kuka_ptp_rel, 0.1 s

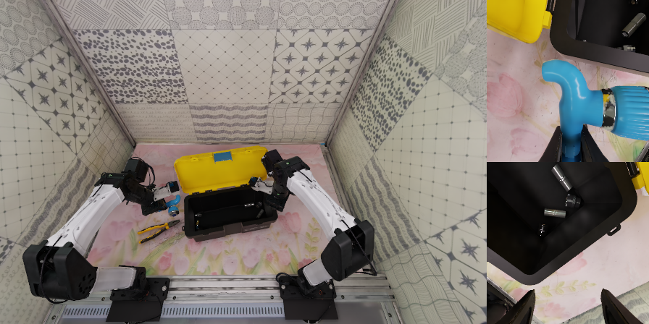R joints 25 86 82 -79 7 -39, 263 -205 185, 15 -4 -99, 88 -45 15, 66. L joints -5 78 66 -66 14 60, 258 242 156, 17 -29 -94, -92 -40 -5, 18. Camera -120 -70 884, 63 -1 -77, -1 -100 0

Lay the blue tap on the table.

R: PTP_REL {A1 2.14, A2 0.57, A3 0.46, A4 -0.83, A5 0.62, A6 0.08}
R: GRIP(66.8)
L: PTP_REL {A1 2.65, A2 0.94, A3 -0.75, A4 1.46, A5 0.24, A6 0.93}
L: GRIP(0.0)
